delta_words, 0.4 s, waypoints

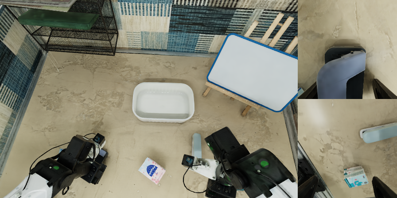R 198 628 35, -1 100 1, 34 -1 94, 91. L -211 746 85, 14 97 22, 87 -1 -49, 78. Camera 762, -1 91 42, 100 1 0

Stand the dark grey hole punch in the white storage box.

R right 0 open 1 L right 0 tipaway 0 close 40
